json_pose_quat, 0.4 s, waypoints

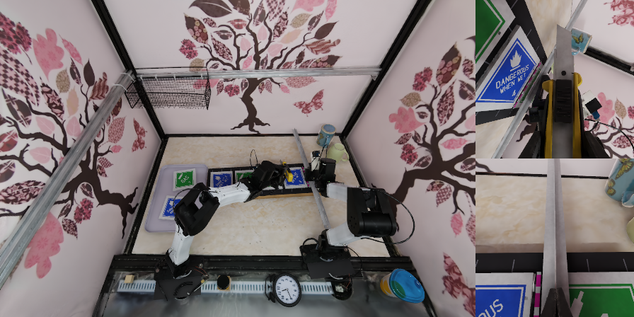R 380 -346 75, 81 -3 -58, -4 -100 0, 2. L 326 -192 156, 49 -80 -35, 46 -11 88, 40. Camera -148 54 902, 61 -4 -79, -10 -99 -3
{"right": {"position": [0.380, -0.346, 0.075], "rotation": [0.009, 0.890, -0.020, 0.456], "gripper": 0.002}, "left": {"position": [0.326, -0.192, 0.156], "rotation": [0.567, 0.742, 0.354, 0.059], "gripper": 0.040}}

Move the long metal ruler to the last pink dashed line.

{"right": {"position": [0.381, -0.346, 0.078], "rotation": [0.011, 0.888, -0.019, 0.459], "gripper": 0.000}, "left": {"gripper": 0.000}}
